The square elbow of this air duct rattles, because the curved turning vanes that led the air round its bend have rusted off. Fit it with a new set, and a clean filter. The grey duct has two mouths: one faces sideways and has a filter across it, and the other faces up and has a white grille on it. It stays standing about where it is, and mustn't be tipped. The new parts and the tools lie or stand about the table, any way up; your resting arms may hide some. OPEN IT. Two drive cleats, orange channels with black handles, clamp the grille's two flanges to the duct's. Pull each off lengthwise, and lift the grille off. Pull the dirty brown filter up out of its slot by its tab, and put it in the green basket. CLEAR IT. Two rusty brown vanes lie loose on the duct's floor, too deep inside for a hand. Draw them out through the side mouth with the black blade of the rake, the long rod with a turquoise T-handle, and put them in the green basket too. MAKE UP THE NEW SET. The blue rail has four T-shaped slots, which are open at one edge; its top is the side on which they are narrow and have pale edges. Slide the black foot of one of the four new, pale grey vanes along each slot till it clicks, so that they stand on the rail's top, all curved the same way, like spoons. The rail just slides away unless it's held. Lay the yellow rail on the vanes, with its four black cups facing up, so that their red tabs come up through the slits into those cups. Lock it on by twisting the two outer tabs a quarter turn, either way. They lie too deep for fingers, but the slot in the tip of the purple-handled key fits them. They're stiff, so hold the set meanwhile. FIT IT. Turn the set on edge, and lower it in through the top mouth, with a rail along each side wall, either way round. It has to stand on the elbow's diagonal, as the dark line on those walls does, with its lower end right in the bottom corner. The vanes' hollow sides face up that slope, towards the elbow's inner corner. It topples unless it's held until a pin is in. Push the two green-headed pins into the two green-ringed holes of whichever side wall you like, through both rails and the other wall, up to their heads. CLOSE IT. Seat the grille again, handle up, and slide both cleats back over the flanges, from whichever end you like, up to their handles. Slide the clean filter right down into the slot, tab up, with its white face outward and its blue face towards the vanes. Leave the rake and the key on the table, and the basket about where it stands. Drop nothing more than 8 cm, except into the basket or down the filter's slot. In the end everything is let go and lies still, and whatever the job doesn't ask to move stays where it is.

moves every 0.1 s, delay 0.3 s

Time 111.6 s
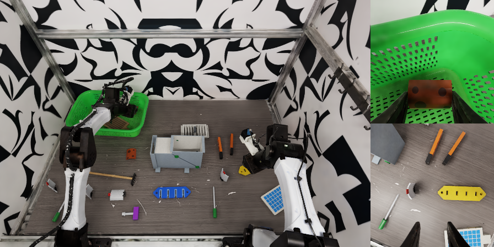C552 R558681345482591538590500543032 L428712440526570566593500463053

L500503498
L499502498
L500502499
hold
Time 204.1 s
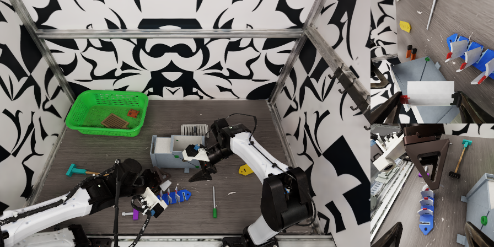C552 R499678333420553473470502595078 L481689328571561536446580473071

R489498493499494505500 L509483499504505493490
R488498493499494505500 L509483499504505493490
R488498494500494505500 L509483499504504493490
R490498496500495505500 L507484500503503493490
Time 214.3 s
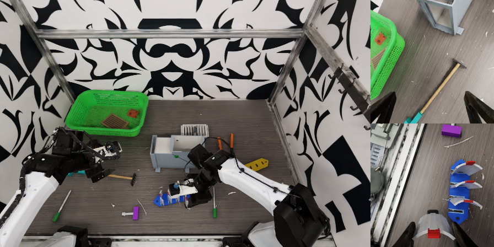C552 R502702313455587479470508595044 L426679346531581550549531418088

R493513511508503503490 L476502499488479494500
R495506510506503502490 L476502498487478493500
R495499509505502502490 L476503497487478494500
R497499507504501501490 L477504497488479494500
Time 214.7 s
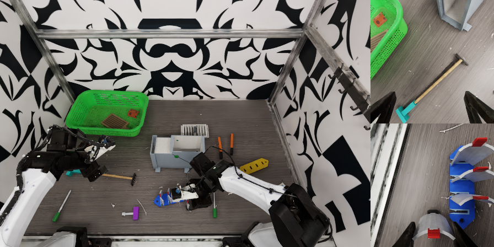C552 R502710314454587484475504597044 L419680346526584548564522426088

R499499505 L483503497490483495500
R500500504 L485503497491485496500
R500500503 L486502498492487497500
L485502498493488498500
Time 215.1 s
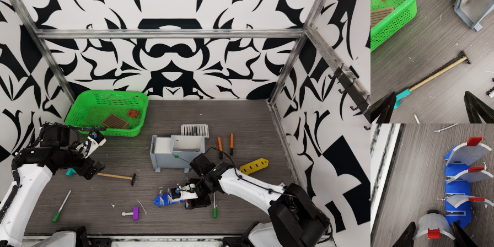C552 R501710316452587487476501597044 L414680346523587544577512438088

L486502498493488498500
L489501498494491499500
L489501500494491499500
L487502501494490499500
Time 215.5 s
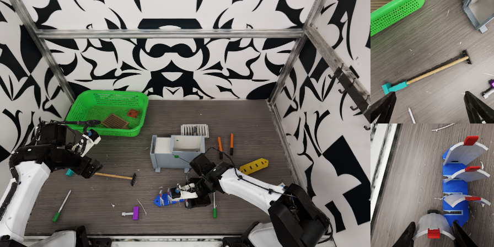C552 R501710316453587489476499597044 L410681345521589542585505447088

L488502501495491499500
L491502500496494500500
L494500500497496500500
L495500500498498501500
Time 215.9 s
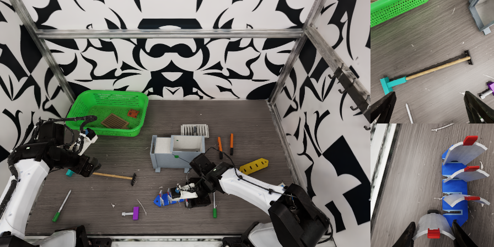C552 R501710316453587489477499597044 L408682345519590540589501454088

L495500500
L495500500
L495500500
L496500500
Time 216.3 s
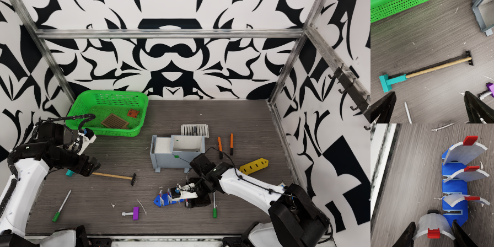C552 R501710316453587489477499597044 L408682345519590539590500457088

hold
hold
hold
hold
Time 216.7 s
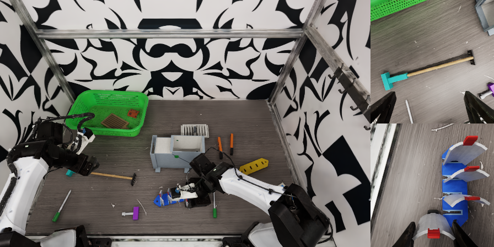C552 R501710316453587489477499597044 L406682345517591538591500458088

R499501501
R498503502499499499490
R498503505
R498504507499500500490
R497502510
R496500512
R495500513
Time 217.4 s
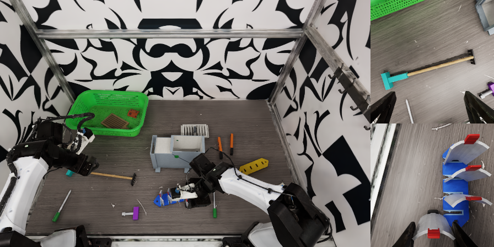C552 R501711316453588488476500597044 L406682345517591538591500458088

R496500514
R496500514
R496500514
R497500511
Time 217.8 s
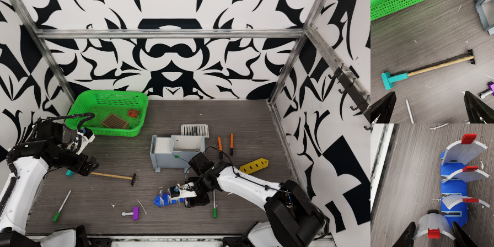C552 R501711318453588488477501597044 L406682345517591538591500458088

R498500509
R499500507
R499500507
R498500507
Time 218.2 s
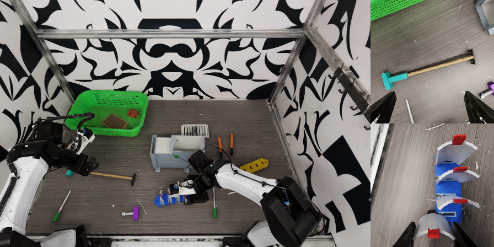C552 R500711320453588488477501597044 L406682345517591538591500458088

R499500505
R499500502
hold
hold
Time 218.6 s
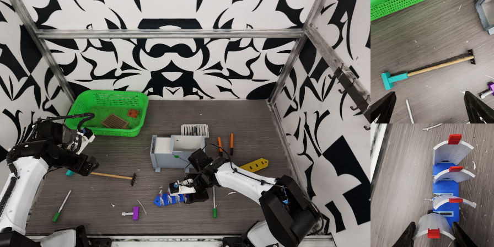C552 R500711321453587488476500597044 L406682345517591538591500458088

hold
R499500500500500500540
R500500500500500500540
R500500500500500500540
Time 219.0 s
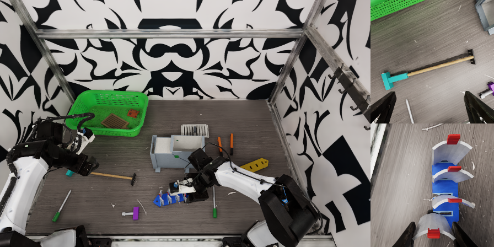C552 R500711321453587488476500597044 L406682345517591538591500458088

R500500500500500500509
R500499500500500500505
hold
hold
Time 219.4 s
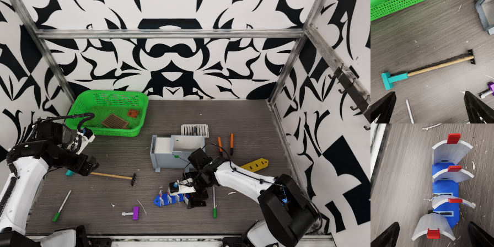C552 R500711321453587488476500597087 L406682345517591538591500458088

hold
R498505502501497497500
R496510505503494495500
R496515506503493494500
R499518504504494494500
R500517502504495495500
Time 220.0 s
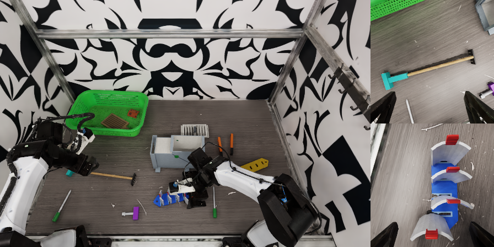C552 R499712323454588488475500597089 L406682345517591538591500458088

R500512502503496496500
R501511500502497497500
R501511500502498498500
R501512499502498498500
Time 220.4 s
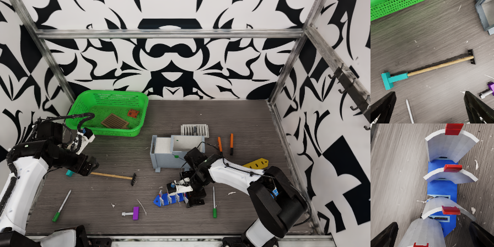C552 R498716324458590487470500595089 L406682345517591538591500458088

R502514498
R504516496501499497500
R505514494500499497500
R505511494500499497500
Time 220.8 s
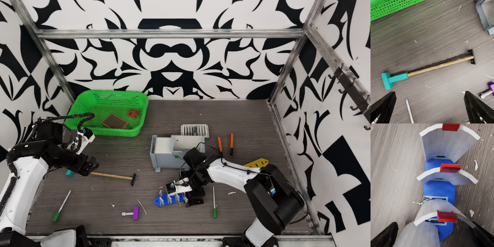C552 R498717325457590488469498595089 L406682345517591538591500458088

R504509494500499497500
R505509494500499497500
R505509493499499497500
R505507494499499497500
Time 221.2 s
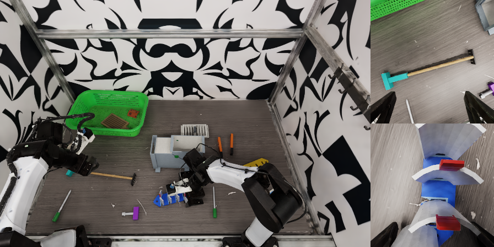C552 R498719325457590488469498595089 L406682345517591538591500458088

R503504497
R501502498
R501501499
hold
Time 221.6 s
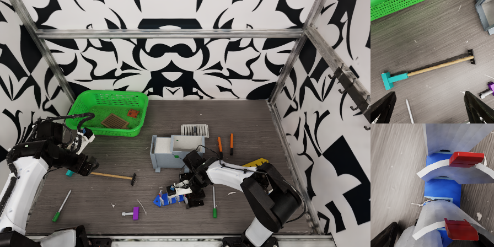C552 R498721324459590488468498595089 L406682345517591538591500458088

hold
hold
R501500499500501500460
R501500499500501500460
R500500500500501500460
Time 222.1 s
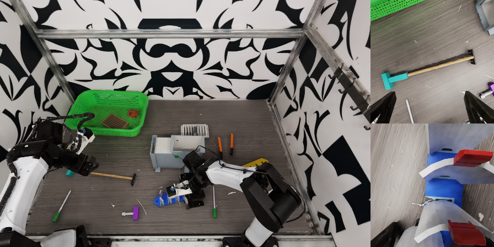C552 R498721324460591488468498595089 L406682345517591538591500458088

R501500499499500500460
R500499499499500500460
R500499499499500500460
R500499499499500500460
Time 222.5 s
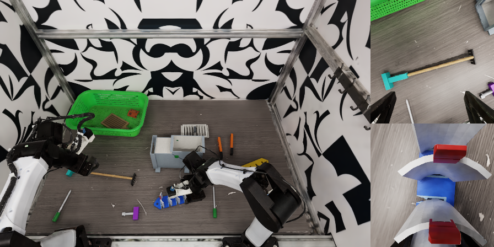C552 R499721324459591488468498595047 L406682345517591538591500458088

hold
hold
hold
hold
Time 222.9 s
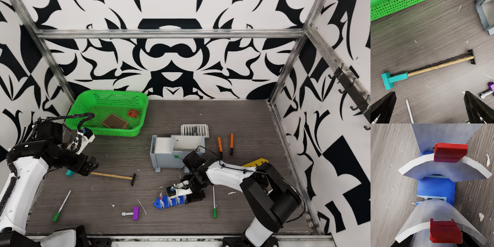C552 R499721324459591488468498595047 L406682345517591538591500458088

R498498498499505500490
R495496497499510500490
R491496496500517500490
R488497495501522500490
R485497498502526501490
R484498502503528501490
R483498505504530502490
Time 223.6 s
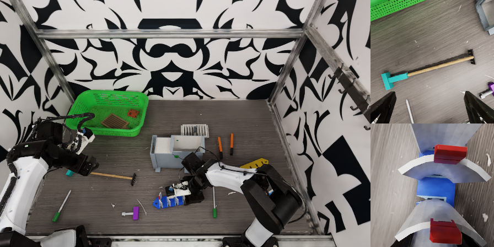C552 R497721322460591489476501597047 L406682345517591538591500458088

R483498506504531502490
R483498506504532502490
R484498506503532502490
R484498506503532503490
